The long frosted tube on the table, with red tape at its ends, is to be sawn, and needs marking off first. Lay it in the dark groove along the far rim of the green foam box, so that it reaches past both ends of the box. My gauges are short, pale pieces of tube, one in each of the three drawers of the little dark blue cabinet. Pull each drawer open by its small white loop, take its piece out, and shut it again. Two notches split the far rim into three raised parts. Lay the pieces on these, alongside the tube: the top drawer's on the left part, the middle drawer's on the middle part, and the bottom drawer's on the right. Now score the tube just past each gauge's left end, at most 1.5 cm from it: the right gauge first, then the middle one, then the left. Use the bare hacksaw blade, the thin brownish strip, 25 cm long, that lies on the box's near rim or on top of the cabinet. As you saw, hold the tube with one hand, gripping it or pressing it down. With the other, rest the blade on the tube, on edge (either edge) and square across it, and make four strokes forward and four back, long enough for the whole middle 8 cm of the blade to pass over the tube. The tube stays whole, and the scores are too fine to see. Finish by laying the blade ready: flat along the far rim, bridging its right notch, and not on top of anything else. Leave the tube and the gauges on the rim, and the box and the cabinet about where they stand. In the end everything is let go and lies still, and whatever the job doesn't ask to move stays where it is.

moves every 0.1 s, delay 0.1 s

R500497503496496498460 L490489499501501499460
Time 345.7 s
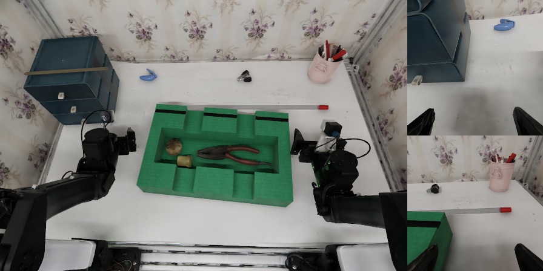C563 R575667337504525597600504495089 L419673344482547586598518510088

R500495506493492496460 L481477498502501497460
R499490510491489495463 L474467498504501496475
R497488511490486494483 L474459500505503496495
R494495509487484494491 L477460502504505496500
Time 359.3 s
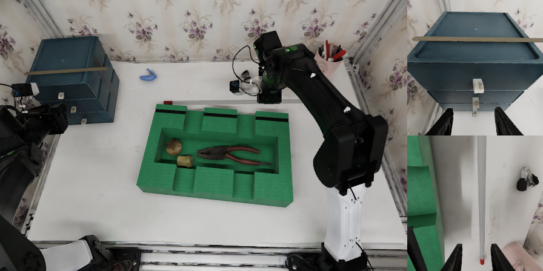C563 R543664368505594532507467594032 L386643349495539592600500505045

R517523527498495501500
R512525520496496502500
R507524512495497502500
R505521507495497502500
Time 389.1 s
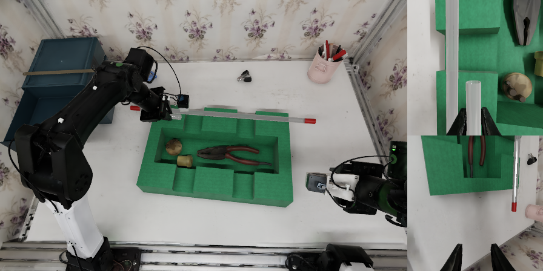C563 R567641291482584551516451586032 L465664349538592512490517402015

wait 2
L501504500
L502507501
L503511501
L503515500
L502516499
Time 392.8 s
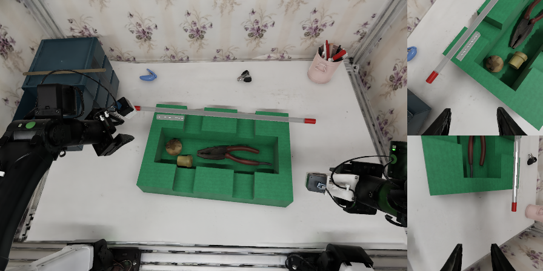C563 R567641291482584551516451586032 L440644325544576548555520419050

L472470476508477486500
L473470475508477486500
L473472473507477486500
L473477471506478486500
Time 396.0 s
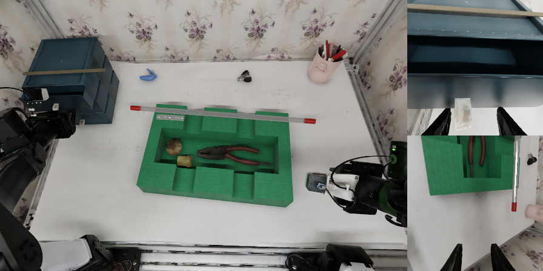C563 R567641291482584551516451586032 L389651350502546589600496501050

L487473518508496506500
L488473517508496506500
L489473518508497506500
L489474517508497506500
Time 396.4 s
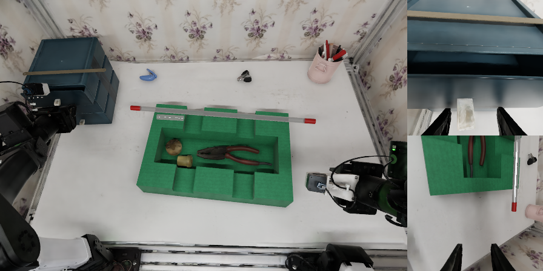C563 R567641291482584551516451586032 L388651353501545589600496501050

L489474517508497506500
L489474516508497506500
L489474514508497506500
L490474511507497506500
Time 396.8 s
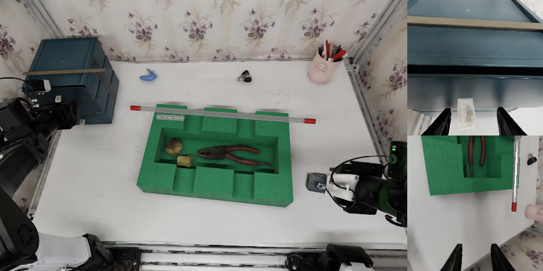C563 R567641291482584551516451586032 L388651356501545589600496501050

L490474509507497506500
L490474508507497506500
L491476507507497505500
L491476507507497505500
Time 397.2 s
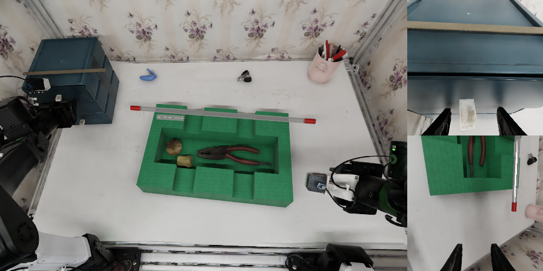C563 R567641291482584551516451586032 L387650357500544590600497502050

L492478506506497505500
L495483505505498504500
L497489502504499502500
L498490502503500502500
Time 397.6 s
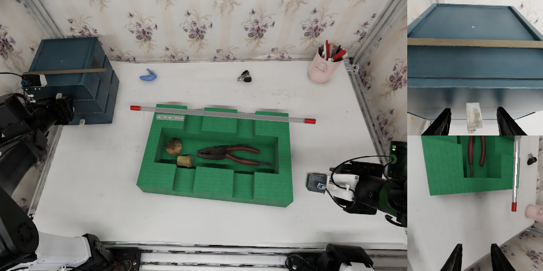C563 R567641291482584551516451586032 L386647358498542591600499503050

L498490502503500502500
L498490502503500502500
L498490502503500502500
L499491501503500501500
L499493501
L500496500
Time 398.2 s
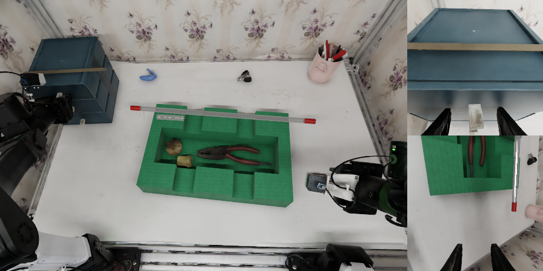C563 R567641291482584551516451586032 L386645359497540592600500503050

hold
hold
hold
hold
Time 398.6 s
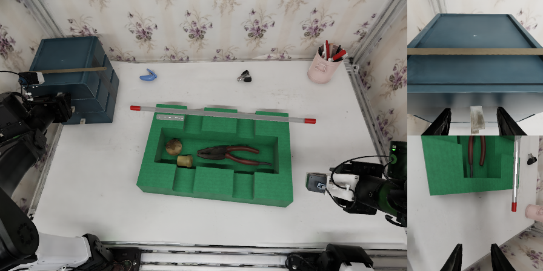C563 R567641291482584551516451586032 L385644359497538592600501503050

L501503499
L501503499
L501503499
L501503499
L501503499
L501516492
L501529485499499499500
L503534483
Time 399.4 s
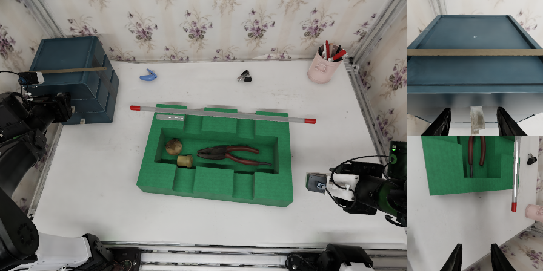C563 R567641291482584551516451586032 L386645359496536593600502503050

L501545486497499498500
L499547492497500499500
L498547501497500499500
L498551506495500498500
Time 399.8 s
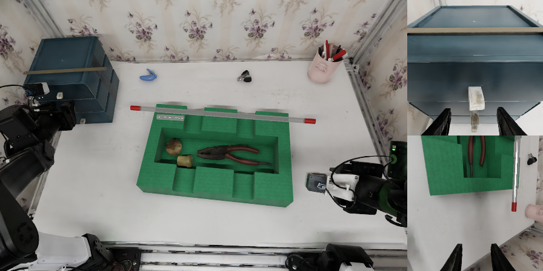C563 R567641291482584551516451586032 L385653357495535594600503504050

L500540504495500497500
L502530499495500498500
L502522496496500498500
L502523495495500498500
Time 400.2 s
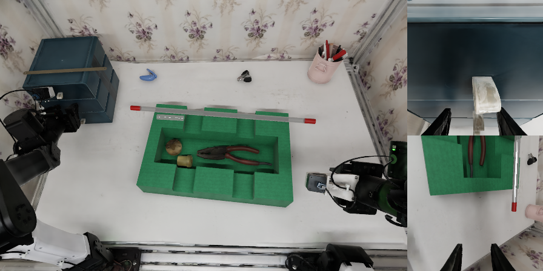C563 R567641291482584551516451586032 L384657359495534594600503505050

L503525494494500497495
L503527493493500497495
L503526493493500497494
L502520494494500497494
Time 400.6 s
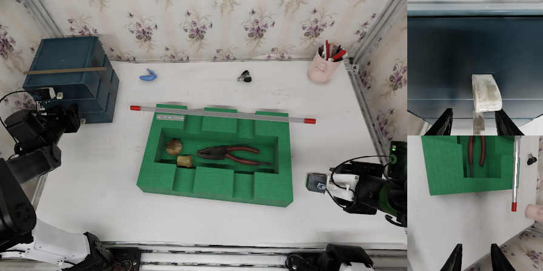C563 R567641291482584551516451586032 L385660359495536593600502504045

L502511497496500498494
L501506498497500499494
L501504498498500499494
L500502499499500500494
